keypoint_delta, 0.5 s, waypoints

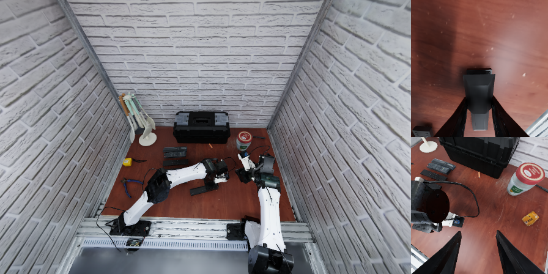R 190 723 369, -32 72 62, 89 0 46, 60. L 26 897 346, 5 100 2, 24 1 -97, 39. Camera 932, 0 77 64, 100 1 0

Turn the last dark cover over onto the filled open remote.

R500500500504500502496500498 L499511499495500510500500489
